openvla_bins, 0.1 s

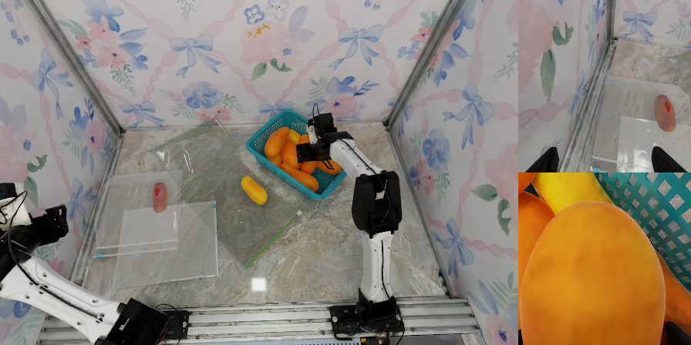R 193 -67 1061, -13 9 99, 98 -12 14, 91. L -500 97 658, -22 -38 90, 96 -24 14, 74. Camera 918, -1 -55 -84

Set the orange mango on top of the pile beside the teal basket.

128 128 128 128 128 127 250 128 128 128 128 128 128 205
